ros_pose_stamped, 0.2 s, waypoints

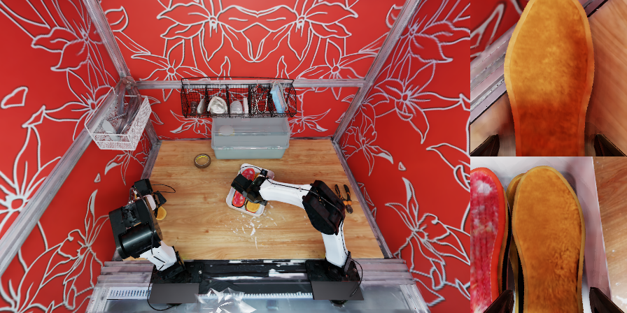R 331 -36 49, 51 -20 -83, -42 -90 -4, 66. L 286 490 17, 35 37 -86, 73 -68 0, 82. Camera -133 76 886, 64 0 -77, -1 -100 0
right_pose: {position: {x: 0.3314, y: -0.0358, z: 0.0488}, orientation: {x: 0.933, y: -0.214, z: 0.286, w: 0.042}}
right_gripper: {position: 0.0665}
left_pose: {position: {x: 0.2860, y: 0.4898, z: 0.0170}, orientation: {x: -0.885, y: -0.383, z: -0.241, w: 0.106}}
left_gripper: {position: 0.0817}

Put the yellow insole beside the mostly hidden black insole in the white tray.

right_pose: {position: {x: 0.3318, y: -0.0406, z: 0.0515}, orientation: {x: 0.935, y: -0.211, z: 0.280, w: 0.050}}
right_gripper: {position: 0.0662}
left_pose: {position: {x: 0.2815, y: 0.4855, z: 0.0040}, orientation: {x: -0.889, y: -0.373, z: -0.244, w: 0.104}}
